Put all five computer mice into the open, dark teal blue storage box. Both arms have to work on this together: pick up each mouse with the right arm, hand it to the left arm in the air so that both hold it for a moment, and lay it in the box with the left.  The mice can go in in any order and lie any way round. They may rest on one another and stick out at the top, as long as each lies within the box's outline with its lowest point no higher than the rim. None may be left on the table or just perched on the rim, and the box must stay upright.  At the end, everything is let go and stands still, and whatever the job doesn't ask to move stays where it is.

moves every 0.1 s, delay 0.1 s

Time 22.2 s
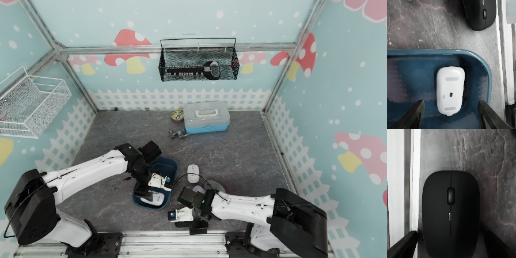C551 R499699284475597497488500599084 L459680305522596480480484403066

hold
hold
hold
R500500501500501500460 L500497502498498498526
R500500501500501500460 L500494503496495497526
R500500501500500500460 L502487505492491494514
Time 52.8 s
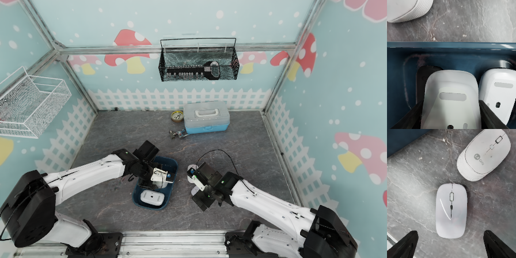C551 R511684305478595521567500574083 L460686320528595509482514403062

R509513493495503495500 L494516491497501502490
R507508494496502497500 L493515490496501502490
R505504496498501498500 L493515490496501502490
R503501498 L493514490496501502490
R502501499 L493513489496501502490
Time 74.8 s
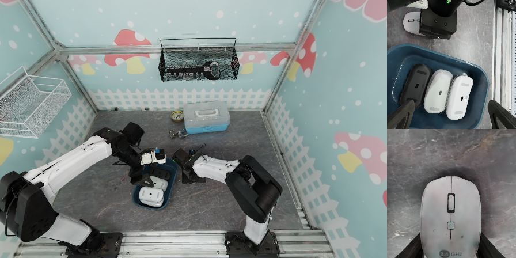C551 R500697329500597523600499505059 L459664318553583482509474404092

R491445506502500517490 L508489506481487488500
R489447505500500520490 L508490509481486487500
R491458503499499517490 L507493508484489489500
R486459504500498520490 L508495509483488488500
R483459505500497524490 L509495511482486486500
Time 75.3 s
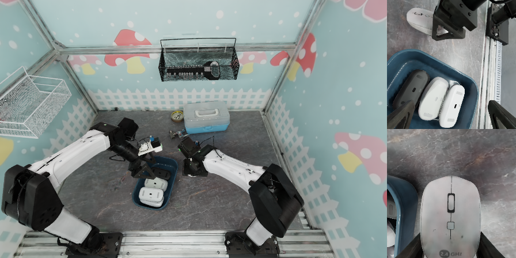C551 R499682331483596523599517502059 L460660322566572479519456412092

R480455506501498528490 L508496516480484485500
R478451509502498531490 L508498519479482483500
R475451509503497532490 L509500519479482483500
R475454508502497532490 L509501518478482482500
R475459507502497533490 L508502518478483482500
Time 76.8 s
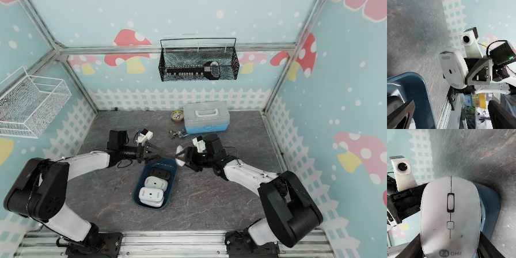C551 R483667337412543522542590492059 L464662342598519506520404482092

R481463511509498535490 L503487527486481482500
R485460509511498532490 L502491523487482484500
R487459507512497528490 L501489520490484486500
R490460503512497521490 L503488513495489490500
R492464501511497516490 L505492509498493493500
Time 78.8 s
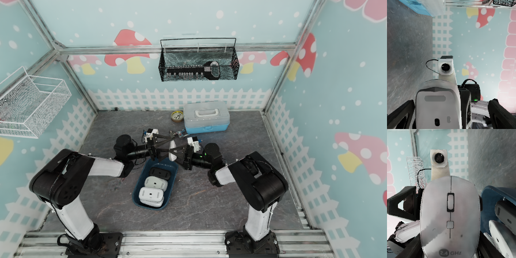C551 R475661341403505524503600494059 L475658351596503527502400504092

R498490501505499502490 L503501504
R500495499503500501490 L503501503
R500498499 L503500503
L502498502
L501497501
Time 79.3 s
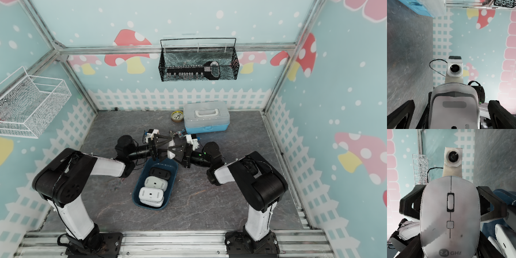C551 R474658342403501523501600498059 L475659352596502528501400504092

L500498500
hold
hold
hold
hold
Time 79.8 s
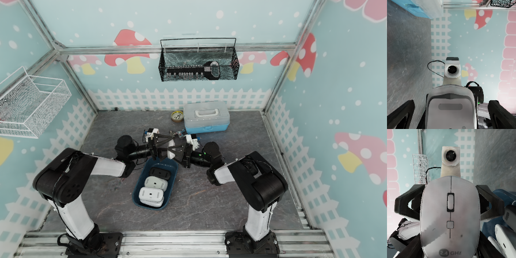C551 R474658342403501523501600499059 L476658352596501529501400502092

L500501499499501500460
L500501500499500500460
L500501500499500500460
L500501500500500500460
L500501500500501500460
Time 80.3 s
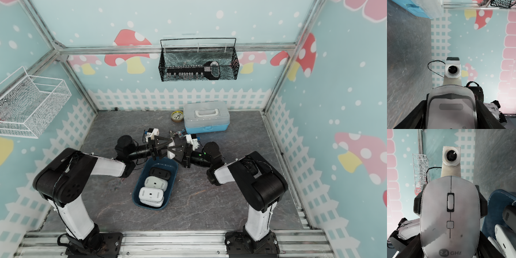C551 R474658342403501523501600499059 L476658352596501529500400502057

L500501500500500500460
hold
hold
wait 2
R501500500499500500535
R502500500500500500535
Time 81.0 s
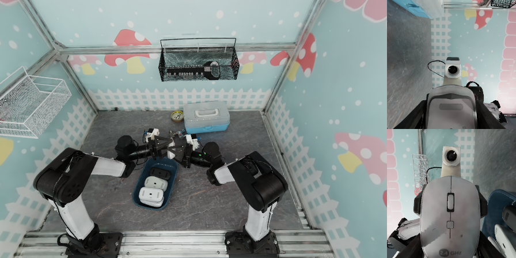C551 R474658342403501523501600499061 L476658352596501529500400503057

R508500499500500500530 L494500499
R514500498 L489499499
R527499497 L484499498502503502490
R538497498 L480499496504505503490
R543496497 L483499492508510507490
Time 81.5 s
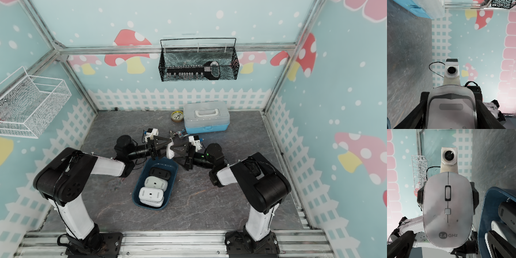C551 R478659341403502525502600497092 L474659352596502528501400503057

R542495495501497501500 L490496488513515510490
R535496493501495501500 L496492485517519512490
R530496492501495501500 L498487484520521512490
R520498491501495501500 L496490483520522512490
R514498492501495500500 L494495481518522513490
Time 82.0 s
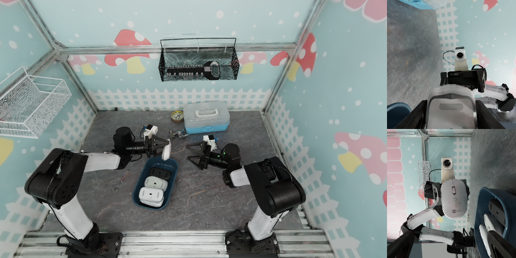C551 R494658341404501527501600498092 L471659351598512513513402487057

R507498494500496500500 L493499478516522513490
R504498496500497500500 L492500474514522513490
R503500497 L491502471513522513490
R503502498 L491505471512523513490
R503503498 L490509470510523514490
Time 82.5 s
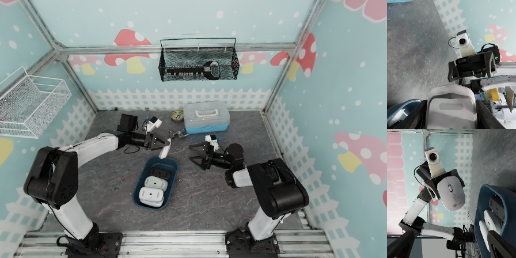C551 R496657340403501524500600499092 L471656350596528495523412458057

R503503499 L490510468510523515490
R503502499 L490508467509522515490
R502502499 L491504468510522514490
L492504470510522514490
L492505472510521514490
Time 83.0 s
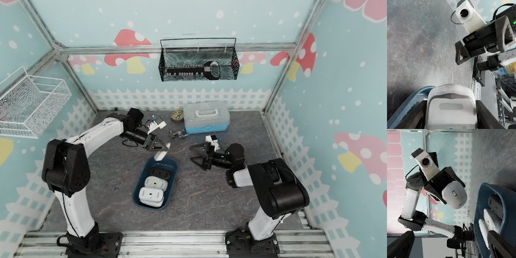C551 R496657340403501523501600499092 L469659346586547480525428435057

L492509474510520514490
L492512475509520514490
L492515478510520514490
L491517479510520515490
L491519480510520515490
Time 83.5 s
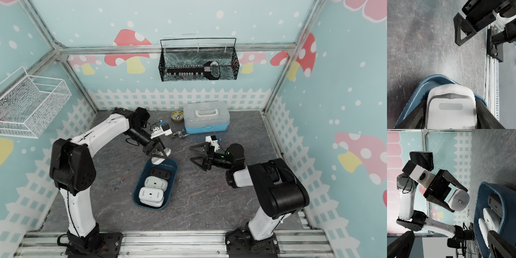C551 R497657339403501523501600498092 L469664341570566472518446418057

L491519481511519515490
L491519482511519515490
L490519483511519515490
L489520483511519515490
L488521483511519515490
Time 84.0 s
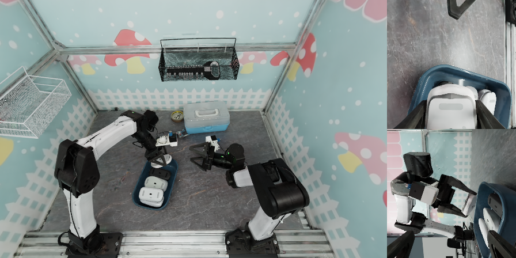C551 R497657339403501523501600498092 L468672338550582472505466406057

L488520485512519515490
L489517487513519514490
L490516490512516512490
L490515491509513510490
L490511493507509507490
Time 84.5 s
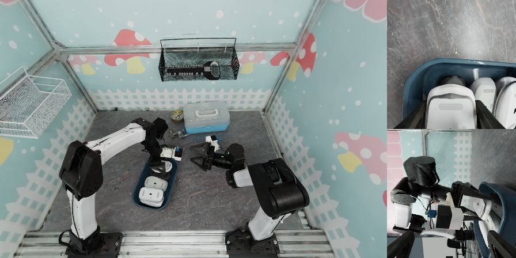C551 R497657339403501523501600498092 L467682335529593478487480403057

L491505494505506505490
L492503493502504503490
L494501492500503502490
L494501490
L494503488
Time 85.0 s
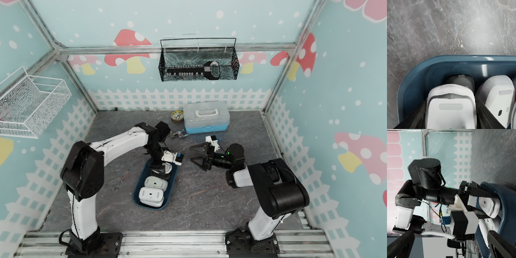C551 R497657339403501523501600498092 L466687336523596483482487402057

L494505487497501501490
L494505487496501501490
L495502488496501501490
L495499488496501501490
L495499487496501501490
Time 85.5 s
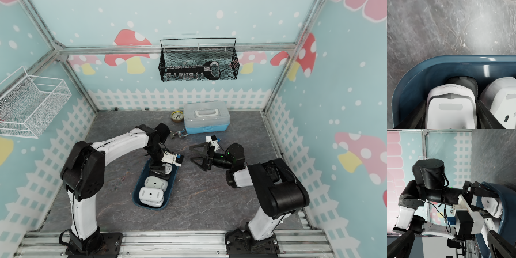C551 R497657339403501523501600498092 L466690336523596484481489402057

L494499486495500501490
L494499486495500502490
L494498486495500502490
L494497487495500501490
L495497488496500501490
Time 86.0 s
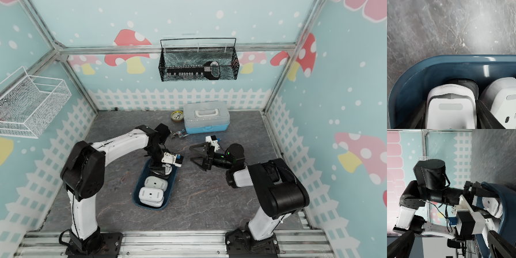C551 R497657339403501523501600498092 L466690336523596484481488402057

L496497490496500501490
L497497492497500501490
L500497496
L502498499
L502498501
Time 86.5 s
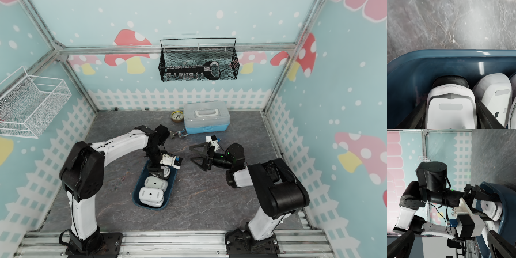C551 R497657339403501523501600498092 L464690332521596480481484403057

L503498503
L502498503
L502498503
L502498503
L502498503
L502499503
L502499503
L501499502
L501499502
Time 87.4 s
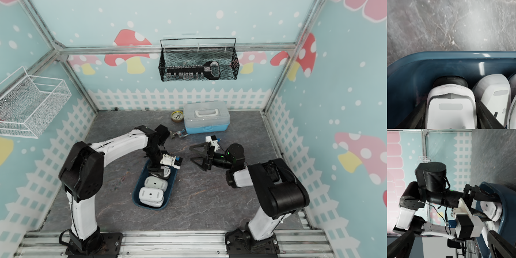C551 R497657339403501523501600498092 L464690332521596480481484403057

hold
hold
L500500501500500499514
L500500501500500499510
L500500501500500500509
hold
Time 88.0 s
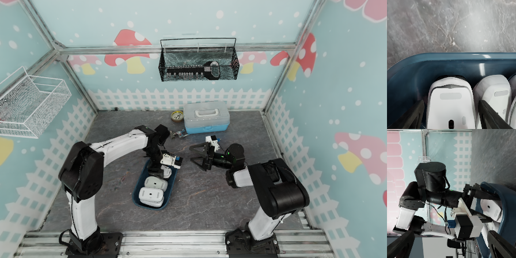C551 R497657339403501523501600498092 L465689333522596480481485403067

hold
hold
L499498501
L499496501
L498479502
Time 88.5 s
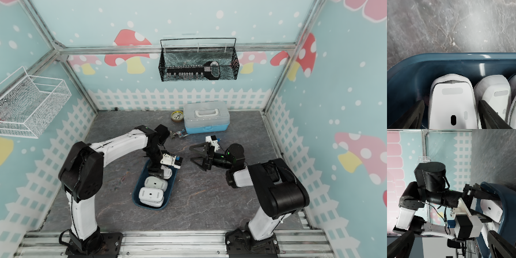C551 R497657339403501523501600498092 L465689333522596481481485403067

L496464503
L494452503
L492447499
L490465495498500502500
L489483493496500503500
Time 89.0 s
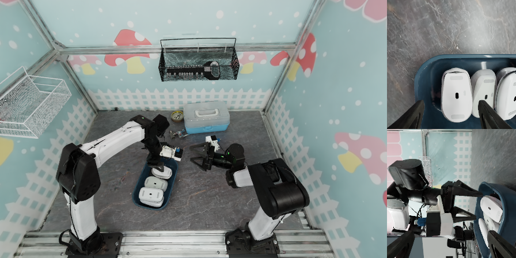C551 R497657339403501523501600498092 L467674336524596484481489403067

L489498491495500503500
L492502495496501503500
L494502498
L495503499
L496503501
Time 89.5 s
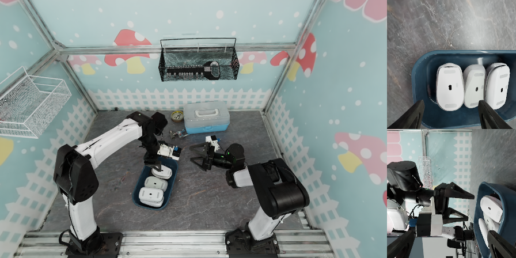C551 R497657339403501523501600498092 L465671334523596481480486403067

L498503501
L499503501
L500503501
L500504501
L500504501
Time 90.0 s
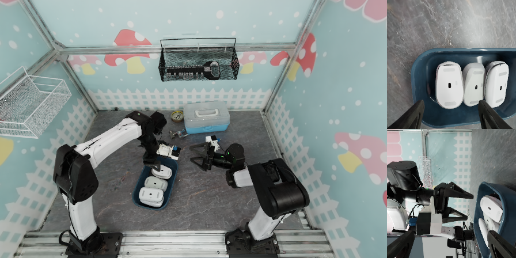C551 R497657339403501523501600498092 L464671334522596481480485403067

L500504500
L500504500
hold
hold
hold
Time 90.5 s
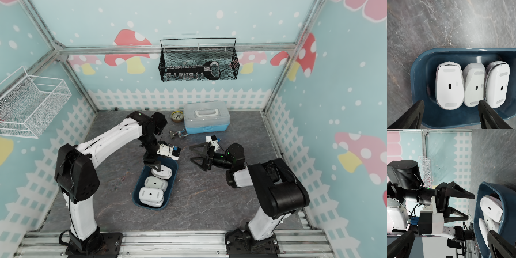C551 R497657339403501523501600498092 L464672334522596480480484403067

hold
hold
hold
hold
hold
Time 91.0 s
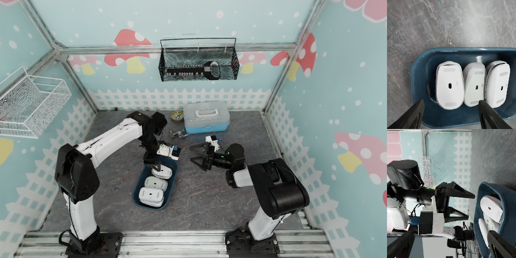C551 R497657339403501523501600498092 L464672334522596480480485403067

hold
hold
hold
hold
hold
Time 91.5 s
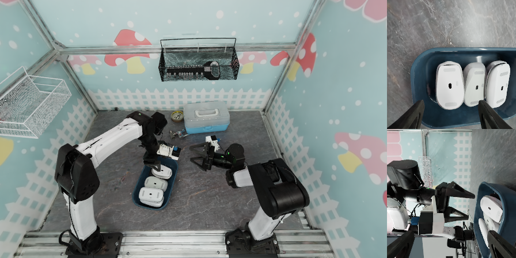C551 R497657339403501523501600498092 L464672334522596480480485403067

done
